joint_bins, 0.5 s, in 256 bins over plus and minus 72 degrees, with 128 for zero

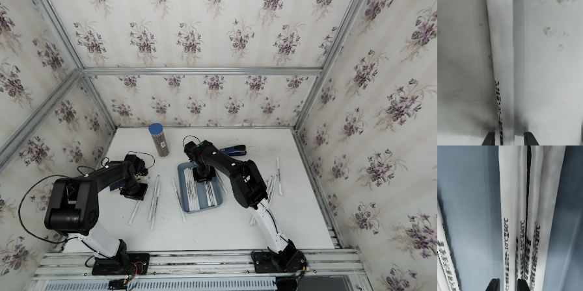R joints 40 137 117 -73 0 29, 338 -5 34, -2 -2 -100, 21 -98 2, 12. L joints -1 97 55 -49 1 9, 265 300 17, -2 0 -100, -16 -99 0, 20. Camera -128 -52 861, 64 -2 -76, -2 -100 1

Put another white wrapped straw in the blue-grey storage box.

128 126 142 113 128 128 56 128 128 128 129 128 128 59
